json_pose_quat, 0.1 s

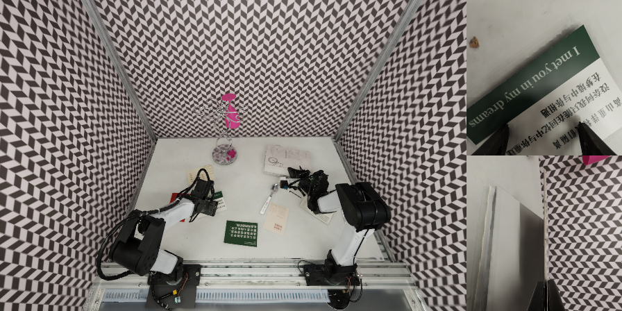R 437 -211 88, 88 42 -23, 28 -6 96, 2. L 280 197 16, 38 -12 -92, -29 -96 1, 67. Camera -108 61 881, 63 1 -78, 0 -100 -1
{"right": {"position": [0.437, -0.211, 0.088], "rotation": [0.282, 0.475, 0.624, 0.553], "gripper": 0.002}, "left": {"position": [0.280, 0.197, 0.016], "rotation": [0.035, 0.968, -0.144, 0.201], "gripper": 0.067}}

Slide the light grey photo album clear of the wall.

{"right": {"position": [0.437, -0.211, 0.085], "rotation": [0.287, 0.474, 0.621, 0.554], "gripper": 0.000}, "left": {"position": [0.226, 0.227, 0.000], "rotation": [0.008, 0.989, -0.052, 0.142]}}
